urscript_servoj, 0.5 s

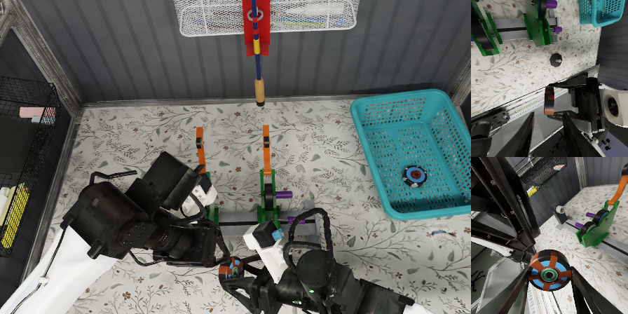R joints 58 65 40 4 -11 26, 163 41 239, 29 89 -35, 76 -44 -49, 58. L joints -39 83 95 -84 22 -34, 182 76 290, 0 -48 -88, -17 -87 47, 38. Camera -16 -7 924, 53 7 -85, 2 -100 -7
servoj([1.0143, 1.1272, 0.7017, 0.0727, -0.1943, 0.4618]) # right
rq_move(94) # right
servoj([-0.6883, 1.4433, 1.6578, -1.4617, 0.3794, -0.5855]) # left
rq_move(148) # left

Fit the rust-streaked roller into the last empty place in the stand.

rq_move(105) # right
servoj([-0.7171, 1.4224, 1.5806, -1.3908, 0.3685, -0.6114]) # left
rq_move(146) # left
